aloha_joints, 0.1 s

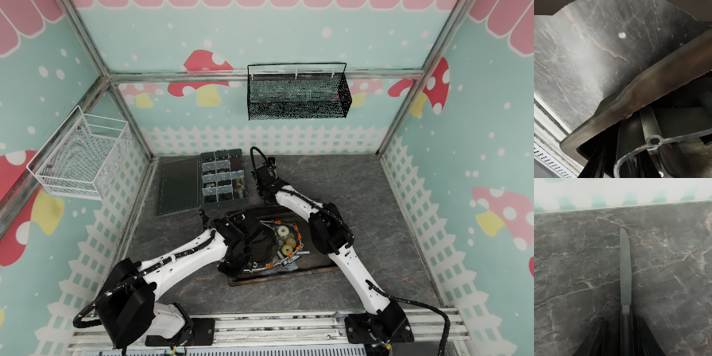R joints 36 159 136 -25 32 30, 583 17 18, 77 -9 -63, -11 -99 1, 28. L joints -45 84 58 -63 3 -106, 166 133 87, -3 -4 -100, 89 -46 -1, 25. Camera -86 55 886, 62 -2 -79, -1 -100 1
[-0.781, 1.468, 1.013, -1.104, 0.054, -1.855, 0.27, 0.634, 2.769, 2.377, -0.435, 0.551, 0.525, 0.30]

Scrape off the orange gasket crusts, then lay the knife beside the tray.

[-0.778, 1.473, 1.004, -1.090, 0.054, -1.851, 0.29, 0.632, 2.782, 2.361, -0.413, 0.550, 0.524, 0.31]
